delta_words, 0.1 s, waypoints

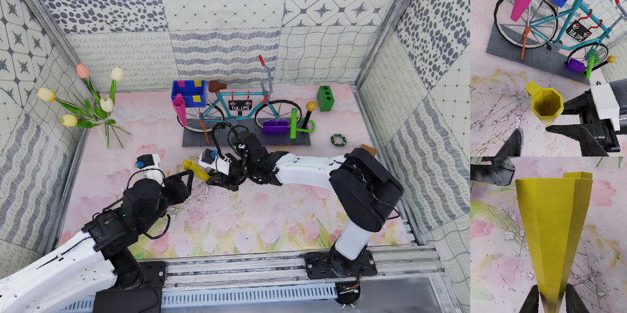R -82 748 369, -82 58 4, 8 5 100, 21. L -150 670 336, 38 43 82, 80 -60 -5, 49. Camera 858, -1 86 51, 100 1 0

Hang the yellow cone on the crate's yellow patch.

R right 0 tipaway 0 close 21 L left 2 up 1 near 1 tipaway 0 open 1
